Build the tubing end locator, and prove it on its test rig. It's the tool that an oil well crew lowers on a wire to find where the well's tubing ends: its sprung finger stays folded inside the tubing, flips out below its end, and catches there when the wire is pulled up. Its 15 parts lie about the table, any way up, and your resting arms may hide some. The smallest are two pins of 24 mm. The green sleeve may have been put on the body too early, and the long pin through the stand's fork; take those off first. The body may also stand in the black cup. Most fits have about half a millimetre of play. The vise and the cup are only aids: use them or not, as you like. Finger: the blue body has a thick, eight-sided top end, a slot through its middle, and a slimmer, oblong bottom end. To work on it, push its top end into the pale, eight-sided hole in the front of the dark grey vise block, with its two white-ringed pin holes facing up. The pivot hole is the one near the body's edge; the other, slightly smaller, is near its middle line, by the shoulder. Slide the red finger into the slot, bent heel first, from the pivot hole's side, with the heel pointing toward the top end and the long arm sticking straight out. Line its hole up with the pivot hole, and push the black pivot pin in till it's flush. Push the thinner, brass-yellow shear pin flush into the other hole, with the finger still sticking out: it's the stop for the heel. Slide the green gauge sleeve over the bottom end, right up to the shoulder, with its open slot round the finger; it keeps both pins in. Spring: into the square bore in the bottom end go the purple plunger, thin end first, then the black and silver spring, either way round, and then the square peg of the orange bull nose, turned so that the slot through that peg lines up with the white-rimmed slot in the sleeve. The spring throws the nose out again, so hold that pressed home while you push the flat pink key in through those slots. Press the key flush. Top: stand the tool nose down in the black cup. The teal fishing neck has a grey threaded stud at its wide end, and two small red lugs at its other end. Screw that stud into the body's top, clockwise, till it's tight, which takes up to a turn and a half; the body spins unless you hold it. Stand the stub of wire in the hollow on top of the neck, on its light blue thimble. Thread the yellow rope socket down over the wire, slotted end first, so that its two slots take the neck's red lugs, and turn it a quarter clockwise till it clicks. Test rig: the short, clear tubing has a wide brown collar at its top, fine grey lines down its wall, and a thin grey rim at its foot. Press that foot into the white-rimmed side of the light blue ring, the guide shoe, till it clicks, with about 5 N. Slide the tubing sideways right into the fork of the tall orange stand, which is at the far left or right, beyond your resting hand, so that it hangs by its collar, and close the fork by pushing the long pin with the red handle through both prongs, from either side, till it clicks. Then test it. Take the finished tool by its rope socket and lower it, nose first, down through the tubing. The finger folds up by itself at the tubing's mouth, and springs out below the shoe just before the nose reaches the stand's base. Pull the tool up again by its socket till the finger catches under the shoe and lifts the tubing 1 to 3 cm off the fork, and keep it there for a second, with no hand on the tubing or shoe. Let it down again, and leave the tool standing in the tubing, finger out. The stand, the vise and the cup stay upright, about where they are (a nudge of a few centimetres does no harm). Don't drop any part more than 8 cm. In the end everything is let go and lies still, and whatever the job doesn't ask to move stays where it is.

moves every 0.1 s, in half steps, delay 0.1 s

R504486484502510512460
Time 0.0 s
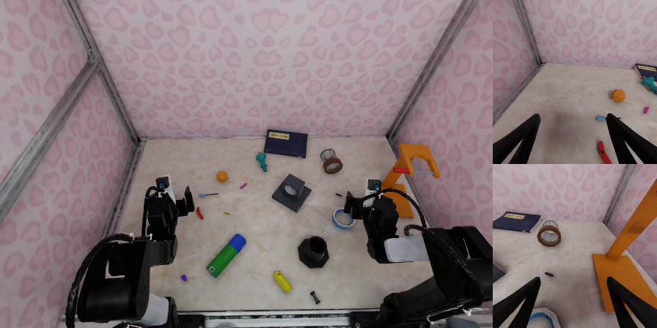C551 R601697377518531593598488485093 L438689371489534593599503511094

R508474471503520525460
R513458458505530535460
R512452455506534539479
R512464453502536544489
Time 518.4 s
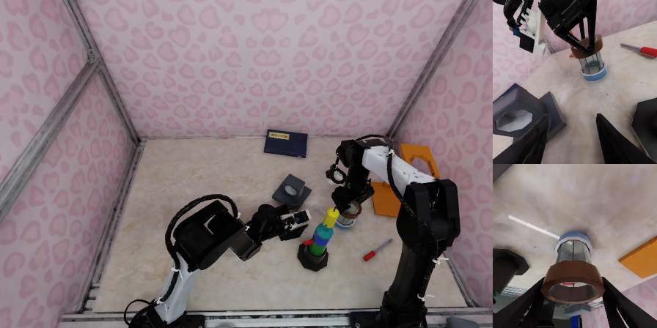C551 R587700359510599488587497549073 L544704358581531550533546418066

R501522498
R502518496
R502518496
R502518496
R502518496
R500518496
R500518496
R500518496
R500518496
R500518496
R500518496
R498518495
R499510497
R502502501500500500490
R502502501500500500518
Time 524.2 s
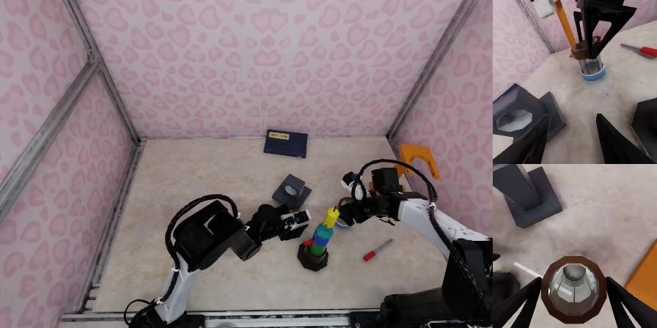C551 R585701361478586547588497547089 L544704358581531550533546418066

R501496503
R499496502
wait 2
R501496503
R501496503
R502498501
hold
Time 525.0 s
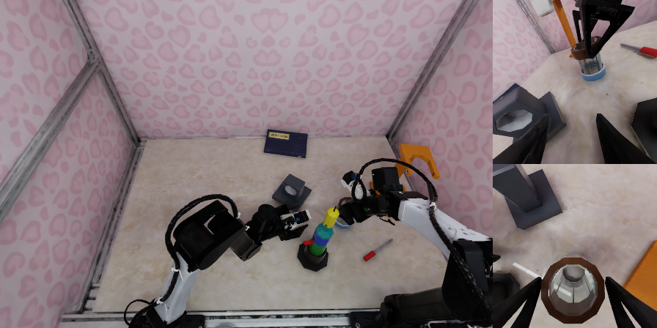C551 R585701362478585547588497547089 L544704358581531550533546418066

hold
hold
R503502499500502500460
R503502499500502500460
R503502499500502500460
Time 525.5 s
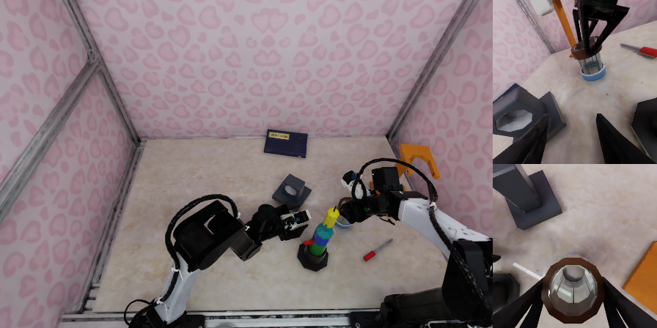C551 R585700362478585548588497547072 L544704358581531550533546418066

R501502498500502500460
R501502498500502500460
hold
hold
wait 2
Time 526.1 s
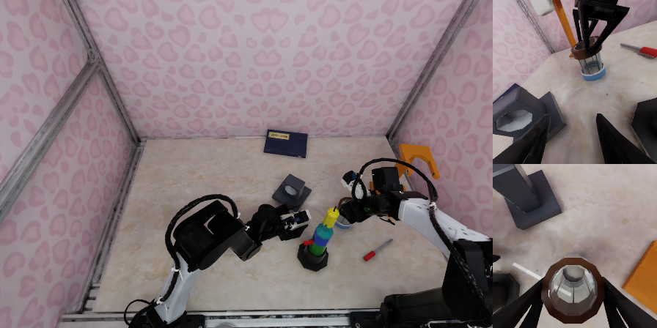C551 R585700362478585548588496547073 L544704358581531550533546418066

hold
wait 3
R501478498
R503454497
R512444486500506500490 L521482511
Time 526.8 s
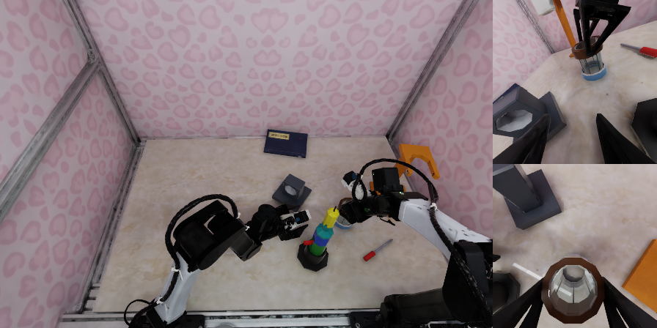C551 R586700361479586547589497546073 L544704358581531550533546418066

R521436480502510501490 L543464522500502500500
R527442476502512501490 L556450531
R549434470500522500490 L571442533497506501500
R569422468500530500490 L579444528494508504500
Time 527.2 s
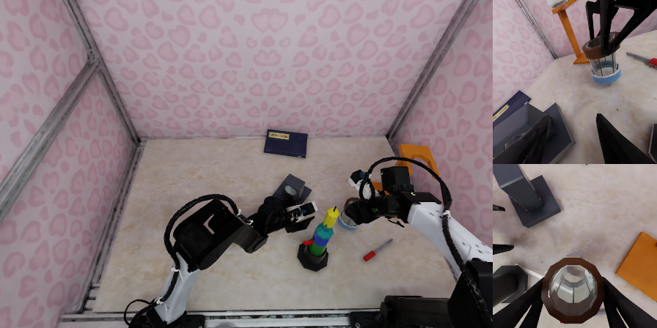C551 R589693357481585548591497542073 L550697363582527550534547419066

R588404469500540500490 L590444523493514506500
R596394472500542500490 L593452516491518507500
R597396474497542501490 L597472500487526512500
R595402474497542501490 L600498487483534515500
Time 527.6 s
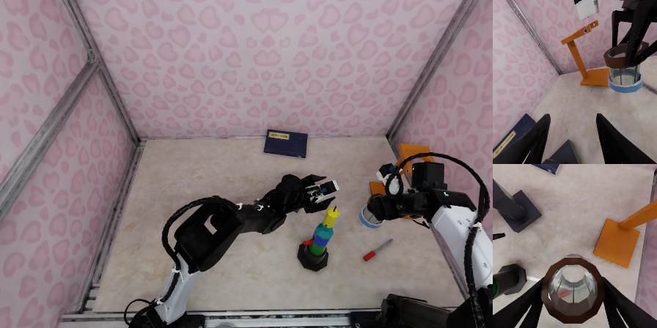C551 R604679353493584553598495520073 L565676370586520547533549419066

R582416479495538502490 L587530471482538518500
R568426487495534502490 L571548458482538518500
R562436495494530504490 L559552451482538518500
R539462499494520504490 L542552461485530516500
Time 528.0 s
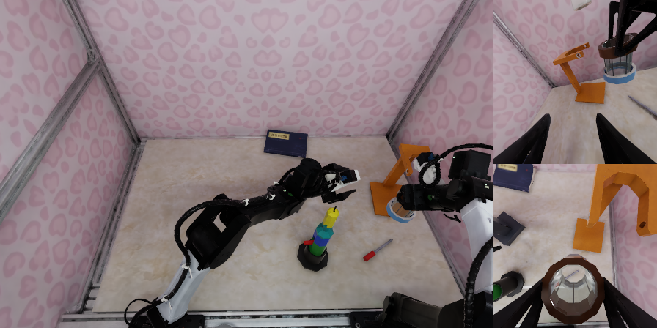C551 R619665351505584554600495498073 L578669370592521533520547414066

R538470513494516504490 L535546456488530513500
R538474524495514502490 L530548452489530511500
R542468534497514503490 L530546452490530509500
R540470534500514500490 L530544454493528508500
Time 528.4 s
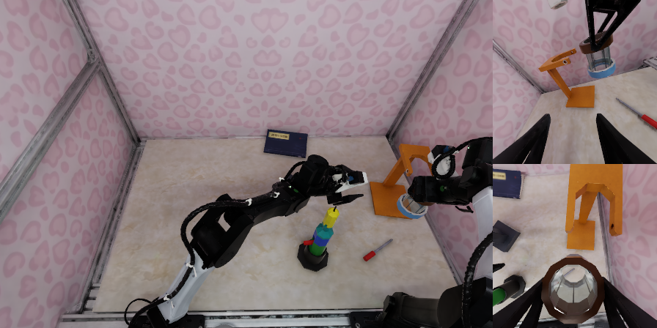C551 R625660353509585551599496489073 L583668366595523521508545411066

R532480528500510500490 L521546465493520508500
R524490525 L514546476493514508500
R520496525 L509546484493510508500
R520496525 L509546489494508509500
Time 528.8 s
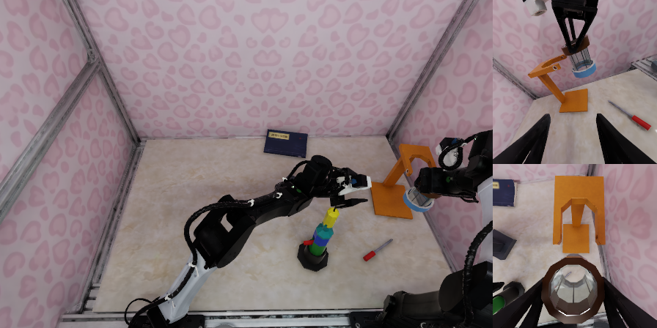C551 R629658356511586551599496484073 L585668362596523513502544410066

R515492521 L508546490494506509500
R512488524 L507544492494506509500
R511486526 L507540492494504509500
R511486532 L505526493496502505500
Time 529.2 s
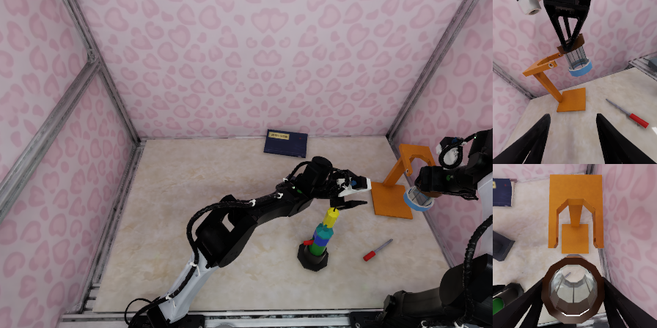C551 R631659357511586550599497484073 L586672362596525511499543410066

R510488530 L502506494
R508490523 L501494498
R505490519 L499492502
R506488517 L499492502
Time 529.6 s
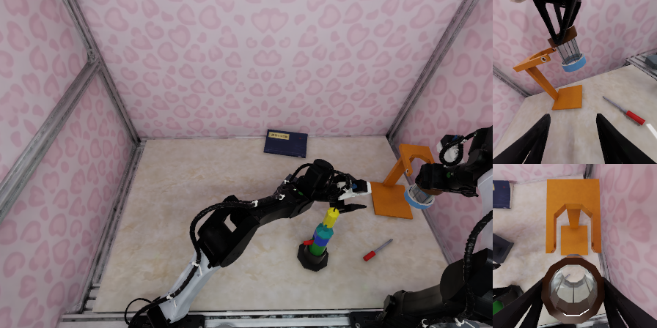C551 R632659359511586549598497483073 L586675361596528509497541409066

R504488517 L499492502
R504488517 L499492502
R503490514 L499492502
R502494512 L499494502
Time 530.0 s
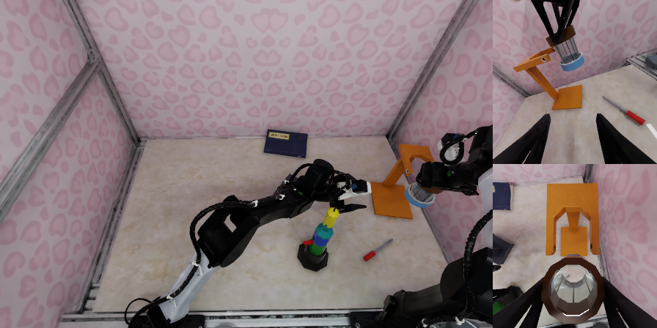C551 R632658360512586550598496483073 L586675361596528509497541409066

R501496507 L499494502
R500498504 L499494502
L499494502
L499494502
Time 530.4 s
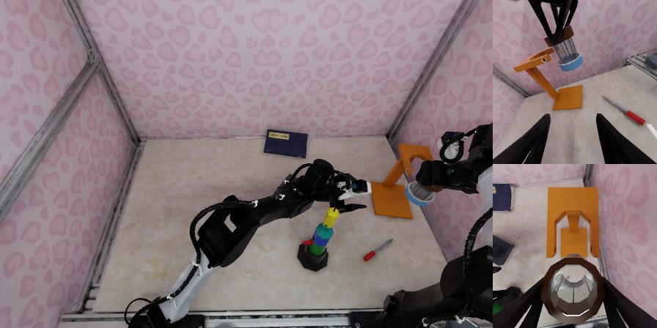C551 R632658361512586550599496483073 L587674361596527510497542409066

L499496502
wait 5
R501500507
R504498512
R505498519
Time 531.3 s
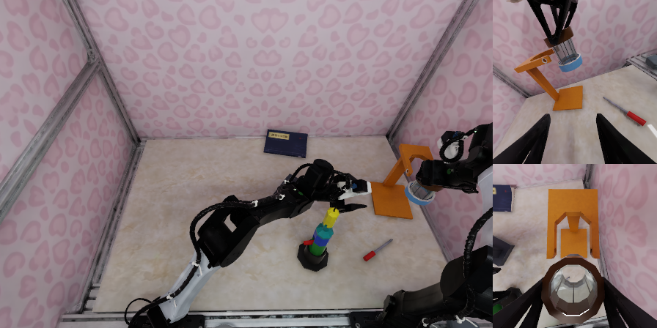C551 R632658361512585551599496483073 L587674361596527510497542409066

R504500521
R504502523
R504502523
R505500526
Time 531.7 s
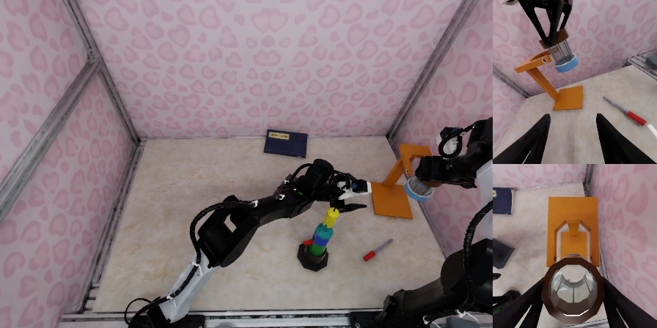C551 R633657365512585551599496484073 L587674361596527510497542409066

R505500526
R505500526
R505502524
R505502526
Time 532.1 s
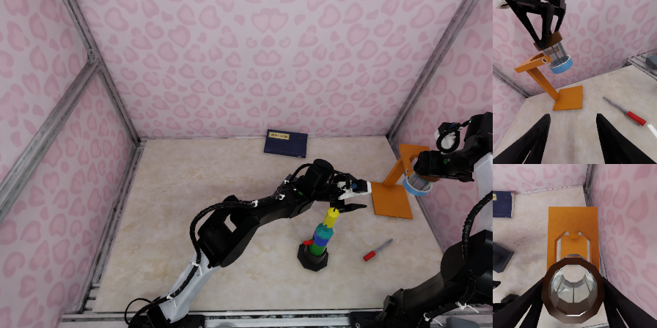C551 R633657370512585551599496484073 L587674361596527510497542409066

R505502526
R506502528
R505502530
R505502530
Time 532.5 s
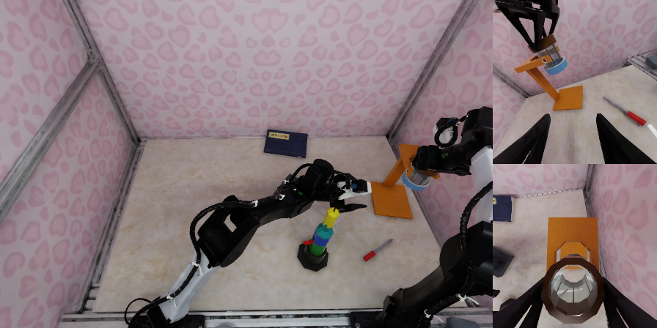C551 R634657375512585551599496484073 L587674361596527510497542409066

R504504528
R502506516
R501506509
R500506506
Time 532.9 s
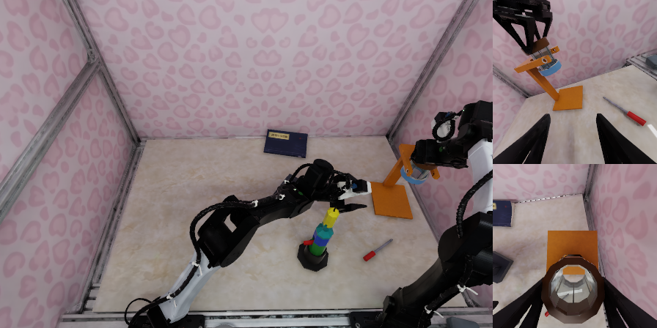C551 R635657380512584552599496484073 L587674361596527510497542409066

R500506506
R500510506
R499516502
R500520500
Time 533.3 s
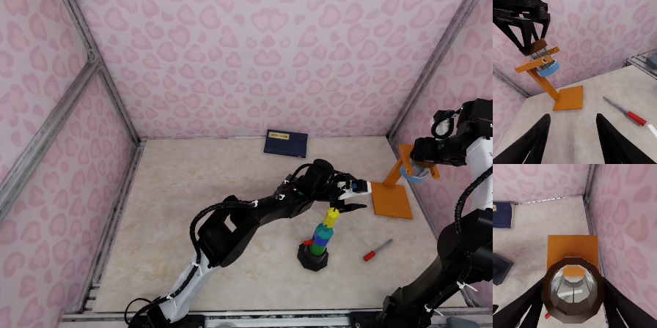C551 R635657382512584552599496484073 L587674361596527510497542409066

R503520499
R503524499
R503524499
R503522499
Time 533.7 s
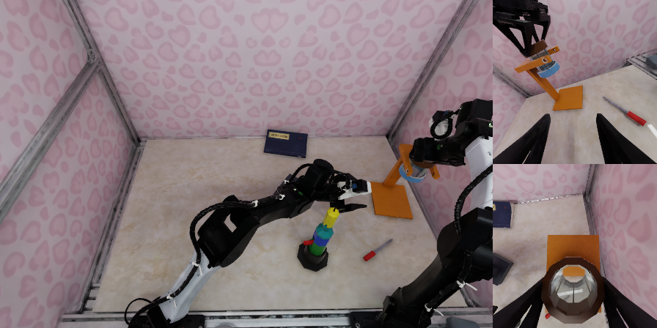C551 R635657382512585552599496484073 L587674361596527510497542409066

R501514498
R501514498
R501514498
R501514498
R503510497
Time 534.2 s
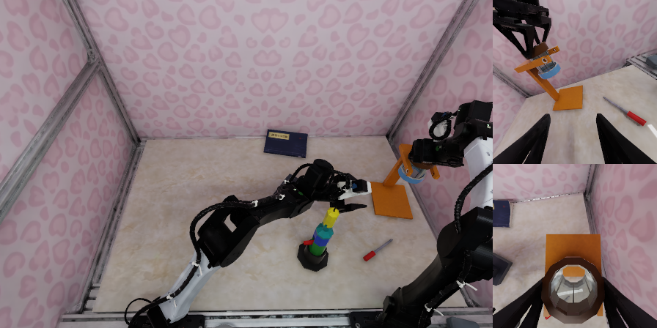C551 R635659382512585551599496484073 L587674361596527510497542409066

R501504498
hold
hold
hold
R501498498500500500514
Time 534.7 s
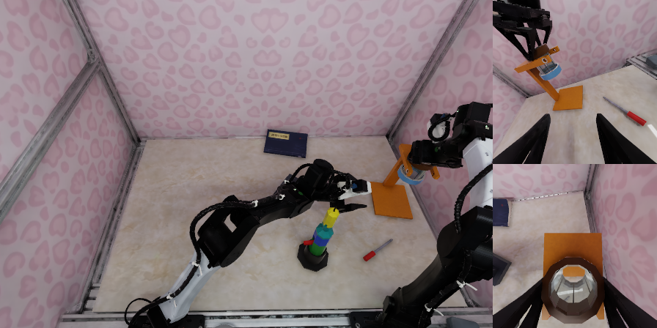C551 R635660382512586550599496483073 L587674361596527510497542409066

R501498498500500500514
R501498498500500500513
R499502493
R497504490
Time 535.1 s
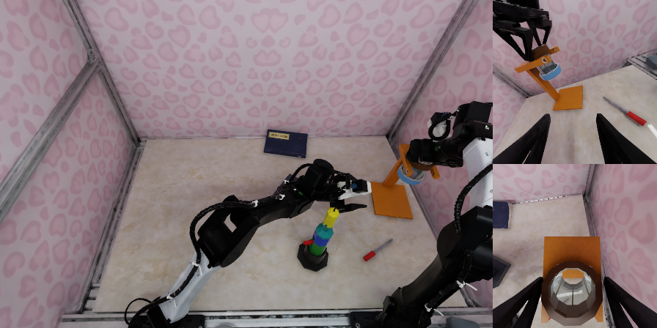C551 R636660383512584552599496483085 L587674361596527510497542409066

R497504490
R497504490
R497504490
R497504490
R499502493
R498502495
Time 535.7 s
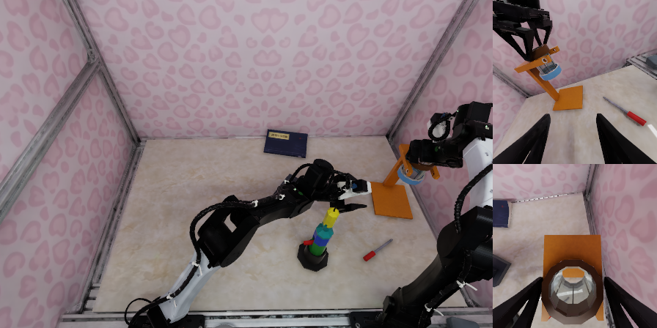C551 R636660382512585551599496483085 L587674361596527510497542409066

hold
hold
hold
R498478488 L489492521489494495500
R496458477 L479486546476488490500
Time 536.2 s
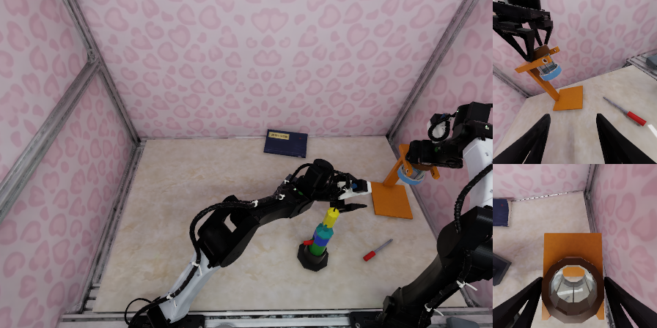C551 R635660382512586550599496483085 L587674361596527510498541409066

R494438467 L471478560467484485500
R493422465 L465474574464482481500
R483434456502502501500 L465474574461482480500
R473454450498506506500 L471476566461484480500
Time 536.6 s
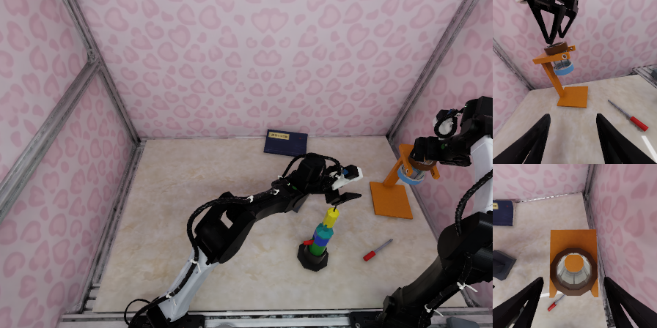C551 R634652378512585551598496483085 L582671369596523515509527404066

R459490442492512510500 L475478561459486479500
R451512441488520513500 L477480562460486477500
R443532438486524514500 L480488561463486480500
R442540440486528514500 L482500555466488484500
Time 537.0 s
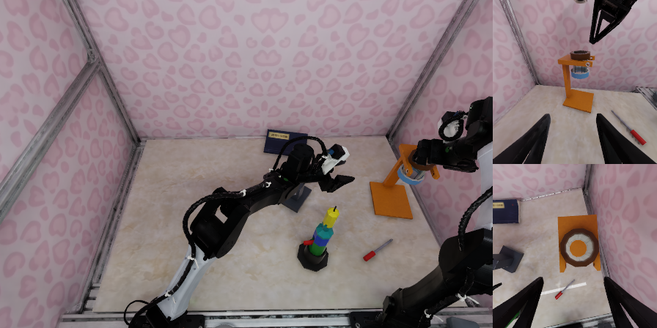C551 R629649369512587548597499477085 L576666379596517521520507402066

R448544442486532514500 L486512550468490487500
R468530463492526510500 L494526536477494493500
R469532464493528508500 L495534539477492493500
R467540459491530507500 L493538545474492494500
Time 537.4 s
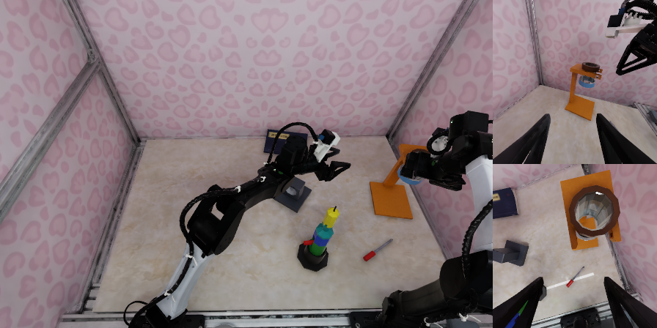C551 R620654359512591541594503466085 L573660384596512525526493404066

R458550450489532506500 L489540554471490492500
R472532469494526504500 L490542546478492495500
R477536471497530503500 L495544533484494498500
R478548469495532502500 L503548519491496501500
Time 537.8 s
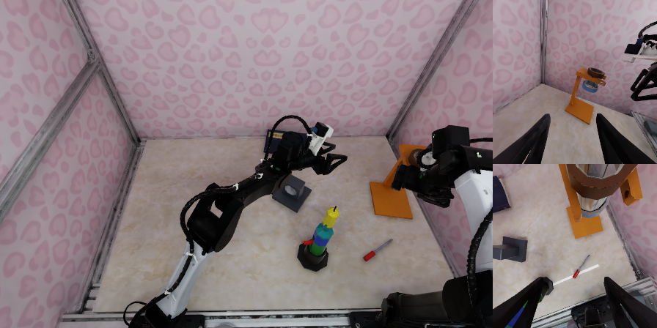C551 R613660351512593534589505455085 L571659389596510528529482406066

R469564459490534503500 L507548514495498502500
R481544477496528500500 L508550512
R488546482498530499460 L508550512
R488556482499534497460 L509546510
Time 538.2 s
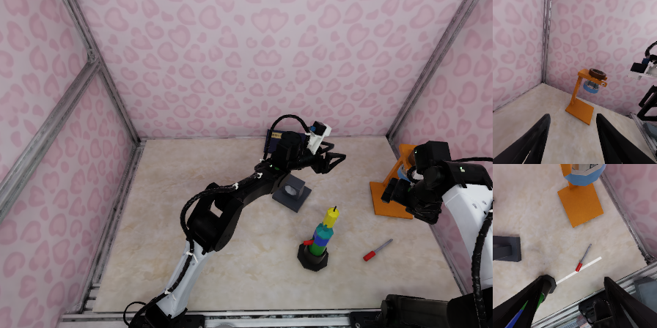C551 R608668344515595528583503444076 L570660390595510528530480407066

R482572471494536498467 L505530509
R487550484497528497487 L502506505
R496552490500530496494 L499488502
R498562488502532494500 L500486500
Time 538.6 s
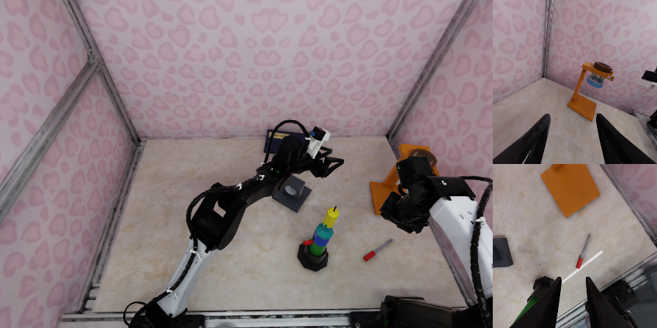C551 R604678338518596522575501434035 L571666391595513529531478407066

R496580479499534493500 L501492498
R498558488500528494500 L501496498
R504556495503528493500 L499496497
R508562497506530491500 L498496499
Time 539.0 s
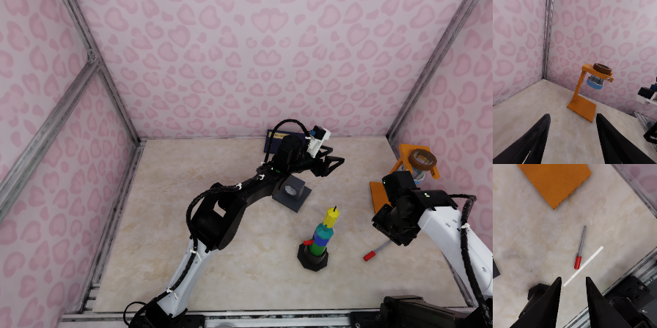C551 R602688334522596517566498425035 L571666391595512529531479407066

R507574488502530490500 L498496499
R507560492502526490500
R502546496504518491500
R499538497503512493500
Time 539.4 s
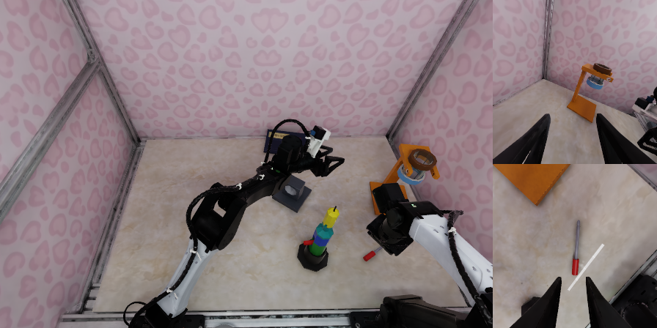C551 R602698331526596514556497417035 L571666391595512529531479407066

R495538491500508494500 L499496497
R497532490500508494500
R499524493500506494500
R500518494500504494500
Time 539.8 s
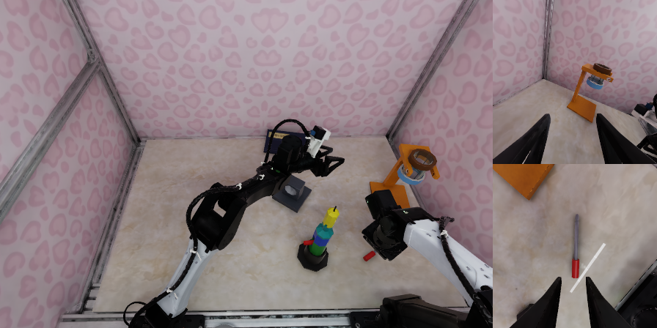C551 R601704329527595514554497416035 L571666391595512529531479407066

R500516494500504494500
R499518491500502494500
R500520489499502493500
R500520489498502495500
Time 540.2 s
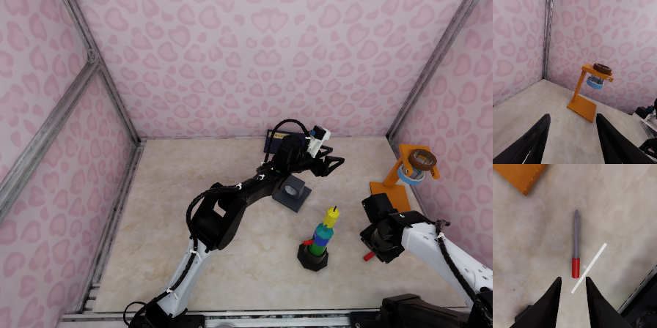C551 R600706328527595515553498415035 L571666391595512529531479407066

R503516493498502495500
R504512495498502495500
R505508498499502493500
R506506496497502492500
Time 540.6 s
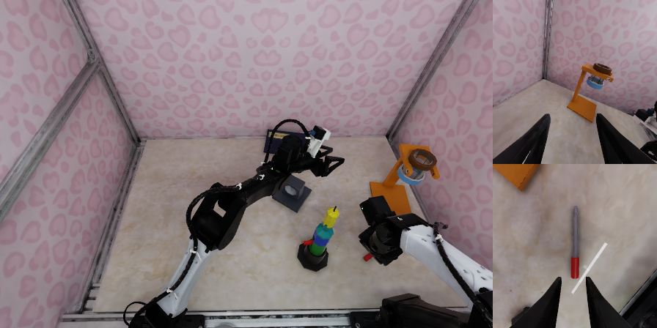C551 R599707328527595515552499415035 L571665391595512529531479407066

R506506496496502494500
R509506495496500494500
R507508494496500494500
R507508494495500496500 L500496500
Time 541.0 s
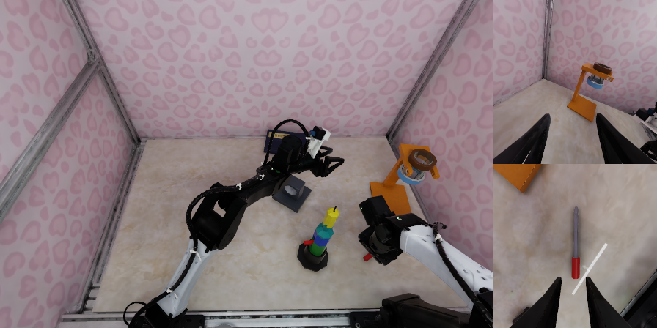C551 R599707328528595515552499415035 L571666391595512529531479407066

R504506495
hold
hold
hold
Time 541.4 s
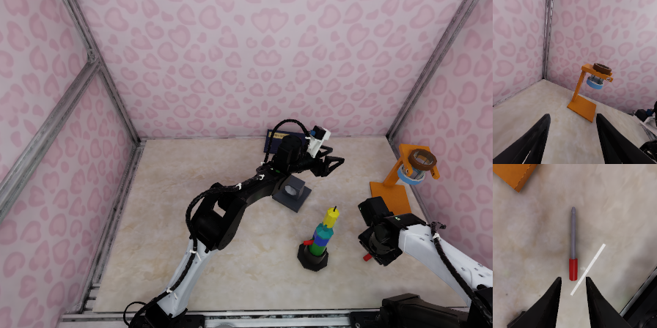C551 R600708327529595514552497415035 L571665391595512529531479407066

R504518502
R507532503501502498500
R507538503
R505524509
R505518515
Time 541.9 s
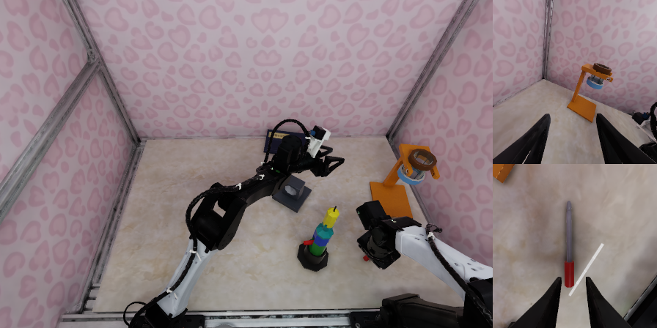C551 R600713326530595512551494414035 L571665391595512529531479407066

R504516517
R504520510
R503518510
R501512509
